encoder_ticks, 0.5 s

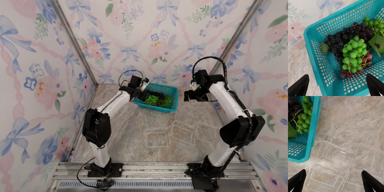R joints 7 106 108 -78 2 7, 392 -267 209, 23 -1 -97, -1 -100 1, 93. L joints -23 109 93 -30 3 17, 481 86 182, 60 -33 -73, -61 -78 -15, 93. Camera -49 74 797, 63 0 -78, 0 -100 0
2122,3252,3274,1160,2072,2126,93,1784,3290,3107,1708,2081,2237,93

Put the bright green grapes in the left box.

2127,3258,3284,1140,2072,2131,93,1754,3467,3406,1478,2125,2292,93
